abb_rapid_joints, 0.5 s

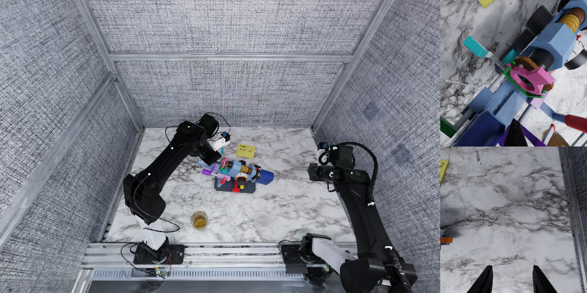R joints -9 61 60 -52 -1 -6, 278 -346 212, 59 -9 -80, -6 -100 6, 38. L joints -30 104 106 -76 9 19, 324 83 222, 18 -29 -94, -78 -63 4, 0. Camera -132 55 878, 63 0 -78, 0 -100 0
T_ROB_R: MoveAbsJ [-9.0,61.0,59.8,-52.2,-0.9,-6.3], vmax, fine, tool0;
T_ROB_R: g_MoveTo 38.2;
T_ROB_L: MoveAbsJ [-30.0,103.6,106.5,-75.9,9.3,18.9], vmax, fine, tool0;
T_ROB_L: g_MoveTo 0.0;

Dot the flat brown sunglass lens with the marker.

T_ROB_R: MoveAbsJ [-8.7,62.4,62.0,-53.2,-4.9,-6.4], vmax, fine, tool0;
T_ROB_R: g_MoveTo 37.9;
T_ROB_L: MoveAbsJ [-30.3,103.7,104.8,-75.7,9.9,19.6], vmax, fine, tool0;
